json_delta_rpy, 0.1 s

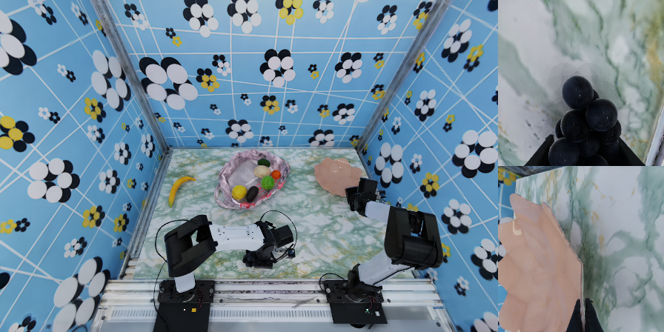R 386 -407 57, 67 -22 -71, -74 -21 -63, 3. L 112 19 23, 2 -4 -100, -100 2 -2, 54. Camera -123 72 888, 64 0 -77, 0 -100 -1

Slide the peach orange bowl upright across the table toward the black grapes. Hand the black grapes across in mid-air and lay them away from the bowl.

{"right": {"position": {"x": -3.7, "y": 3.9, "z": 12.1}, "rotation": {"roll": -0.1, "pitch": 0.0, "yaw": 3.0}, "grip": 0.00}, "left": {"position": {"x": 1.8, "y": -0.7, "z": 14.3}, "rotation": {"roll": -0.4, "pitch": 0.1, "yaw": 0.2}, "grip": 0.13}}
